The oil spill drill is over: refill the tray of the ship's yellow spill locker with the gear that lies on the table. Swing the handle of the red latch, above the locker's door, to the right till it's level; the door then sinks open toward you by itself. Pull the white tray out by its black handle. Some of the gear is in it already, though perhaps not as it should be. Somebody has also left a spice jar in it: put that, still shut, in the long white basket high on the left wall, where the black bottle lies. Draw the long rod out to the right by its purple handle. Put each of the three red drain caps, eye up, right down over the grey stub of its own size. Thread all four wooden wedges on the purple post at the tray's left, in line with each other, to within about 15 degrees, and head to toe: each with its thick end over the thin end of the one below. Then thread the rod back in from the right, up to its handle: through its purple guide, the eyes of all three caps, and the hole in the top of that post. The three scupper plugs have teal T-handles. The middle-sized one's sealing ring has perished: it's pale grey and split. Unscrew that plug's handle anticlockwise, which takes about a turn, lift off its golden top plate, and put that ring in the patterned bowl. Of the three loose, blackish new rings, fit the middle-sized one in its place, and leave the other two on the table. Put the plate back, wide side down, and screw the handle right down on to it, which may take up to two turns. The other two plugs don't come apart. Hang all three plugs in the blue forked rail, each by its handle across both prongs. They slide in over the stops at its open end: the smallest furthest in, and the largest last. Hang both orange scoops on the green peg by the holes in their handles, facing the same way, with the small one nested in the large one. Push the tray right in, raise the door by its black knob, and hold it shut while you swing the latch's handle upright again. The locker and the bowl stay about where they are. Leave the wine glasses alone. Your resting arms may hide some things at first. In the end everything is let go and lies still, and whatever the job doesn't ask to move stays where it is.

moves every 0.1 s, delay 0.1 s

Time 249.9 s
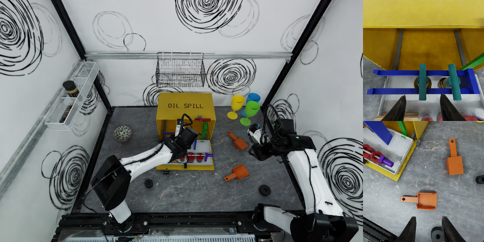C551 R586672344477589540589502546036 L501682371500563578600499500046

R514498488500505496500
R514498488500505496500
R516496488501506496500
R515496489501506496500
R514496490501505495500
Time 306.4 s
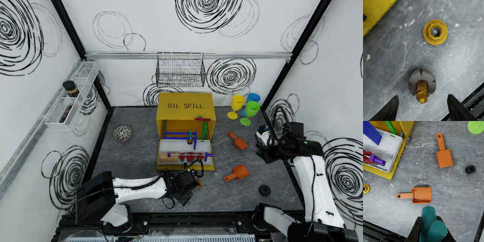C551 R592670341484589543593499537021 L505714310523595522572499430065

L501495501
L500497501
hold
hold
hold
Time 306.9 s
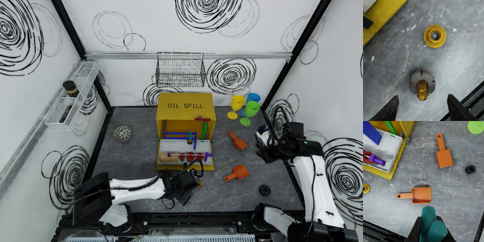C551 R592670341484589543593499537021 L505712310524594525572500431065

hold
L502503500
L503507501500500499500
L506513503500500498500
L506519504
L505521504499500499500
L504520504
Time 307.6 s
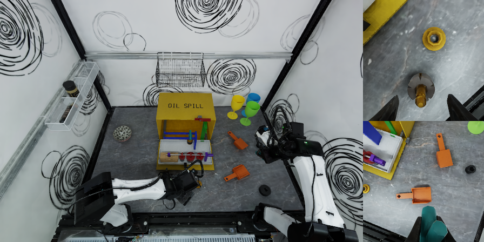C551 R592670341484589543593499537021 L506714311525593525572499431065

L504516503
L504515503
L502515502
L501513502
L499513501498500502500
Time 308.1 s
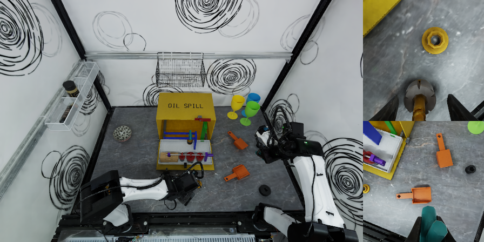C551 R592670341484589543593499537021 L507718312526593526573498431065

L497514500498500503500
L497513499497500503500
L497511499498501503500
L497509500
L498508500
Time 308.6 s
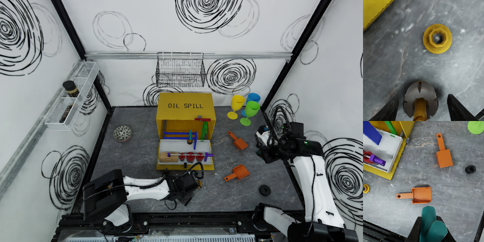C551 R592670341484589543593499537021 L507720312525593525573499432065

L498508500
L498508500
L498506500
L499504499
L500502499
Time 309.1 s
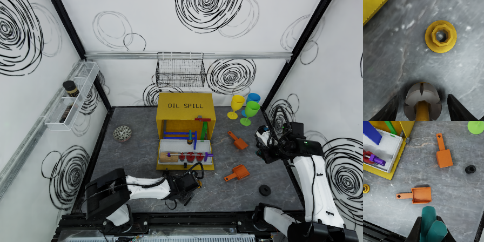C551 R592670341484589543593499537021 L507722312523594525573500432065

L500502498
hold
hold
L499500499500500500467
L500500500500499500467
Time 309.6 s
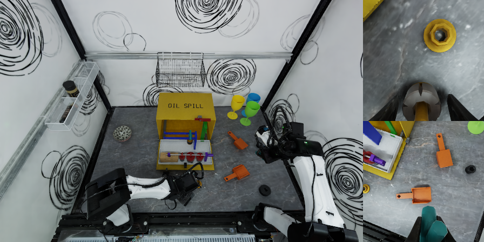C551 R592670341484589543593499537021 L507722312524594524572499431058

L500500500500499500483
L500499500500499500489
L500499500500500500489
L500499500500500500489
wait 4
L499497499
L497494499499500501490
L495486498499500502490
L493479497498500503490
L496471498
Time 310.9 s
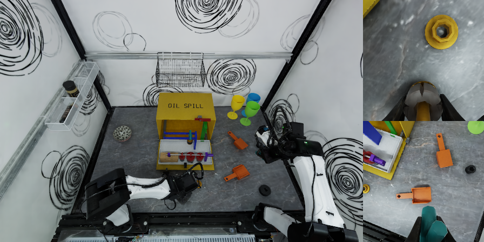C551 R592670341484589543593499537021 L506722311522595523572500431044

L500466500
L501467500
L500469500
L500471500
L500471500501500499490
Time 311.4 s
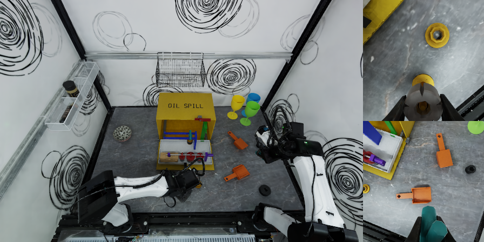C551 R592670341484589543593499537021 L505713311520595522572501431044

L496473507501501498490
L491474513502502497490
L481479523502500497490
L475483527502500497490
L475488526502500498490
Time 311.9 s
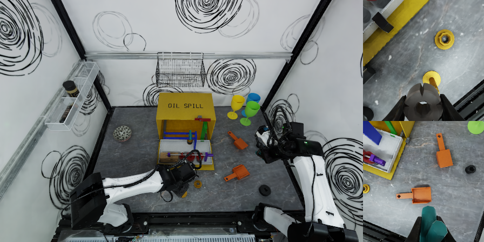C551 R592670341484589543593499537021 L501705316521595524574500433044

L472493524501501499490
L470497522500501500490
L469497523500501500490
L470495524501501499490
L471495524501501499490
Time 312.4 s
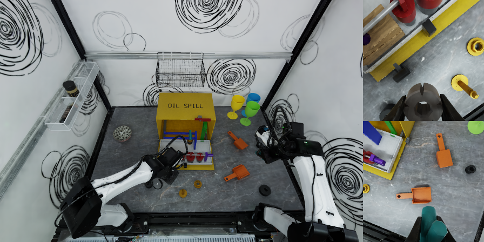C551 R592670341484589543593499537021 L488703328520595526579500439044

L470495524501500499490
L481495515
L482494516501502499490
L480494520501501499490
L478493524501499499490
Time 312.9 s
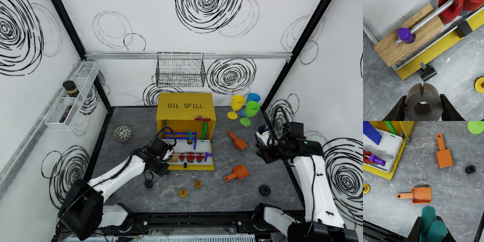C551 R592670341484589543593499537021 L476703337518595527582500443044

L476492529502499499490
L477490530502500498490
L479490528502500498490
L477490529502500498490
L477491529502500498490
